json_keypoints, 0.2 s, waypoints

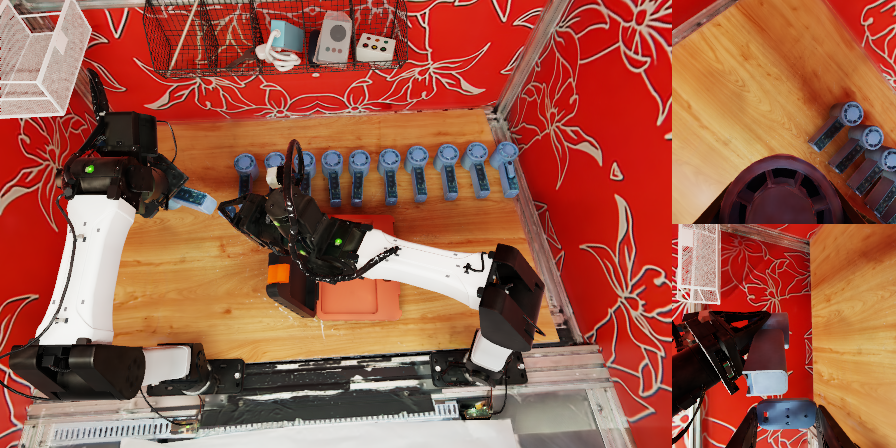R 250 188 274, 45 84 -30, 1 -34 -94, 39. L 319 333 257, 49 20 -85, 70 -67 24, 58. Camera -103 5 888, 47 -1 -88, -3 -100 0
{"right": {"points": [196.2, 87.3, 309.4, 250.1, 198.2, 301.5, 250.7, 178.4, 246.1]}, "left": {"points": [260.6, 308.7, 359.3, 346.6, 306.6, 266.9, 291.6, 359.0, 247.7]}}

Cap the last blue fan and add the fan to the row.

{"right": {"points": [195.1, 91.4, 319.3, 248.4, 201.9, 314.9, 250.7, 186.8, 265.5]}, "left": {"points": [260.5, 309.1, 360.8, 332.6, 322.8, 264.0, 305.8, 347.8, 255.0]}}
